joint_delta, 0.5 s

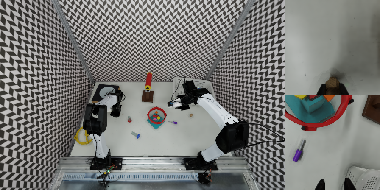R joints 14 91 81 -59 -14 -88, 342 -172 170, 26 32 -91, 92 19 33, 27. L joints -8 110 75 -56 -10 -93, 342 286 30, -1 17 -98, 99 -10 -3, 19. Camera -118 68 881, 62 0 -79, 0 -100 0

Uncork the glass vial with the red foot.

R502488490519518494501 L504498498515504494481
